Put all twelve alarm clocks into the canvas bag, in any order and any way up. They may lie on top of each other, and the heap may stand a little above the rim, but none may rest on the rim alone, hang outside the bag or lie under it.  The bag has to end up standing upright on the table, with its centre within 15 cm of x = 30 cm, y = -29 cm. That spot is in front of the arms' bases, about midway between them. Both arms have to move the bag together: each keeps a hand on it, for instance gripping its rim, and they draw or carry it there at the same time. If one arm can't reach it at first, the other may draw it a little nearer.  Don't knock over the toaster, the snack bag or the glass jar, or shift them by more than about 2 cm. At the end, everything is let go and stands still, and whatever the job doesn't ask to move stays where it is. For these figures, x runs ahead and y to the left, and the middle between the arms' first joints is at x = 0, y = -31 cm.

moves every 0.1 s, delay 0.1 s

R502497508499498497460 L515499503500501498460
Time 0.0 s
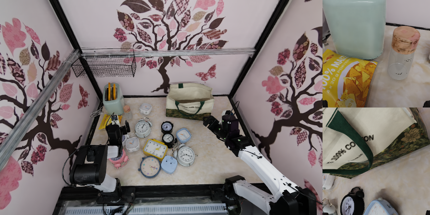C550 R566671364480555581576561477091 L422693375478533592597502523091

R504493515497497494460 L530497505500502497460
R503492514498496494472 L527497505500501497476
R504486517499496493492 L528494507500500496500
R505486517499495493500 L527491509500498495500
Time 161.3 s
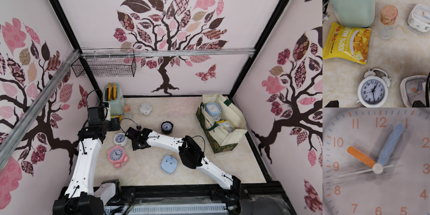C550 R460719347481594527595512528068 L424661355493573568599500510070

R499498501
R499498501
hold
hold
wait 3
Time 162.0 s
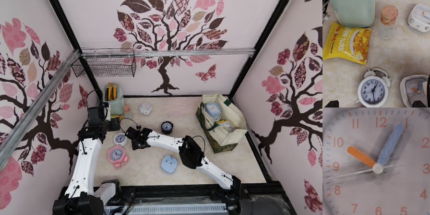C550 R459718347480594528595512528068 L424661355493573568599500510070

hold
R499490501
R497478502500500501490
R502463500
R512461497498500497490
R535462496496500494490
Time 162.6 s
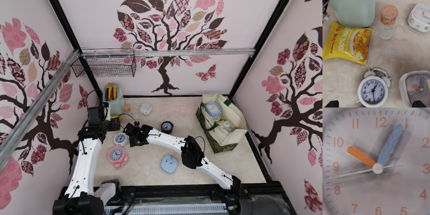C550 R456708349475592530595516528068 L424661355493573568599500510070

R551458499496499494490
R565459504496499495490
R566458510497499497490
R563463511
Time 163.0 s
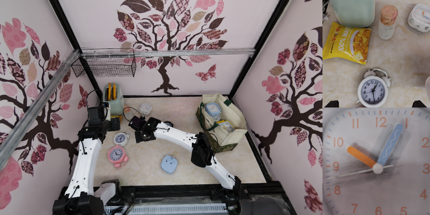C550 R468695349479593529595513528068 L424661355493573568599500510070

R560471508497497499490
R553482503496496498490
R546488501496496498490
R540490501496496498490
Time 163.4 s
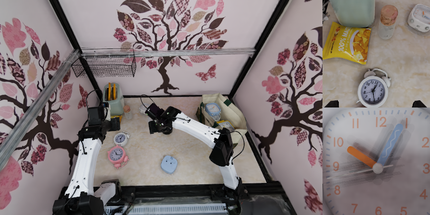C550 R490677356478592532595514527068 L424661355493573568599500510070

R528499497495496497490
R529499497495496498490
R533498497495496498490
R540495498495497498490
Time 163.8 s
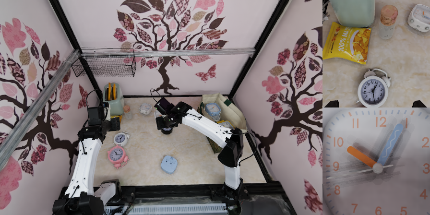C550 R499672358477592532595514529068 L424661355493573568599500510070

R532495499496497499490
R531494498496497499490
R532497497495496498490
R537498497494496498490
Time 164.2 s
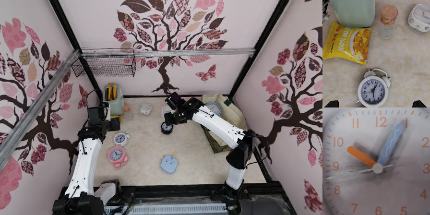C550 R510665360476591533595514529068 L424661355493573568599500510070

R531501497495497498490
R531499497495497499490
R532499496495496499490
R537498497494496499490
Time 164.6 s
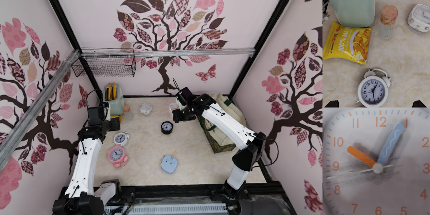C550 R521660363477591534595513529068 L424661355493573568599500510070

R531502497494497499490
R530501496494496500490
R530501496494495500490
R534499496494495501490
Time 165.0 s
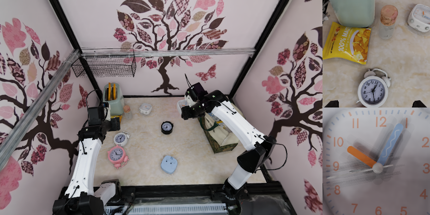C550 R533656365478591534595512529068 L424661355493573568599500510070

R528501497495496501490
R527499496495496501490
R527499496495495502490
R533497498495495503490
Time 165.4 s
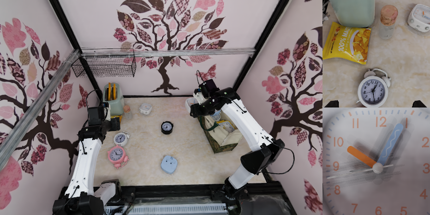C550 R545654366479592534595511529068 L424661355493573568599500510070

R526497499496496503490
R525497498497495503490
R526498497497493504490
R532498498496493505490
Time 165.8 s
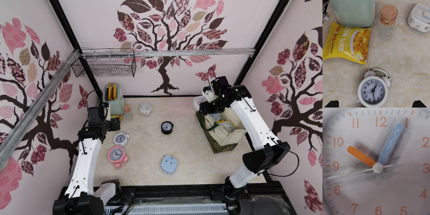C550 R557651368479592533595511529068 L424661355493573568599500510070

R525499498497495504490
R522502498496494505490
R523508497495493505490
R525508498495493506490
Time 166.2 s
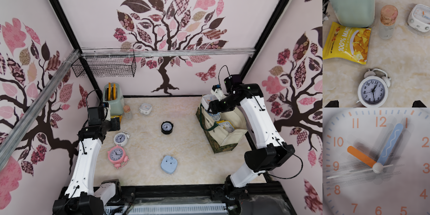C550 R568650369479592534595510530068 L424661355493573568599500510070

R532513499494494506490
R530518500494492506490
R524521500493492507490
R519533498490491508490
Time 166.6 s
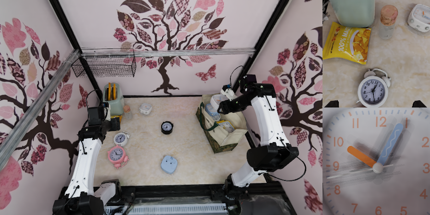C550 R583649369478592534594511531068 L424661355493573568599500510070

R515542494488490509490
R510544492488490509490
R502549491487491509490
R494548493488491509490
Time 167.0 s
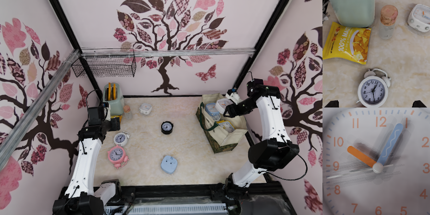C550 R591657367476593527593513535068 L424661355493573568599500510070

R490546495490492509490
R491537499492495509490
R492532501494497509490
R492529502495498508490
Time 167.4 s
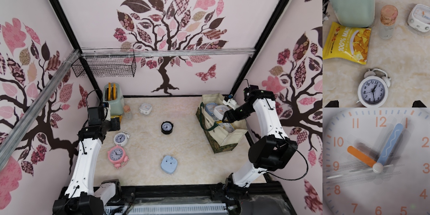C550 R591666364474595519590517540068 L424661355493573568599500510070

R491530500495499509490
R491528500495499508490
R491524500495499508490
R491521500495499508490
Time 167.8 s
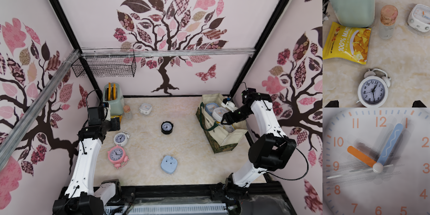C550 R591671365474595517590517541068 L424661355493573568599500510070

R491522499495499508490
R491524497494499508490
R490523496494500508490
R491518497495500508490
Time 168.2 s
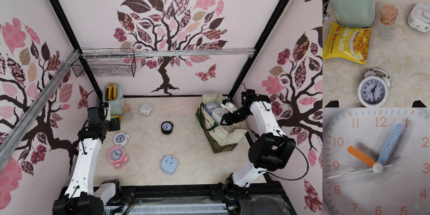C550 R592674365474595517589517541068 L424661355493573568599500510070

R491515497495500508490
R491513497495500508490
R490513496495500508490
R490513496494500508490
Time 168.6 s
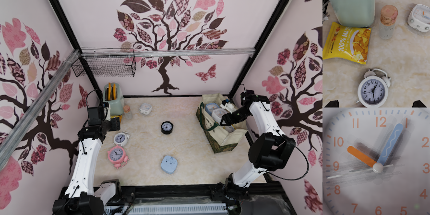C550 R591675365473595517589518542068 L424661355493573568599500510070

R492512496495500508490
R494509498496500506490
R496506497497500504490
R497502498
